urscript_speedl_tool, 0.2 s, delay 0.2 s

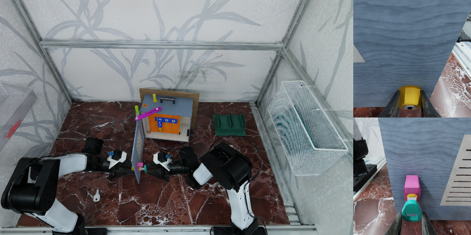R -105 796 392, -99 12 -1, -1 -3 100, 23. L -169 790 391, 96 29 2, 1 1 -100, 27. Camera 902, 1 76 65, 100 -2 0

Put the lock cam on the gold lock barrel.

speedl(in_tool([0.002, 0.001, 0.018, 0.00, 0.00, 0.00]), a=5) # right
rq_move(255) # right
speedl(in_tool([0.000, 0.000, 0.000, 0.00, 0.00, 0.00]), a=5) # left
rq_move(255) # left
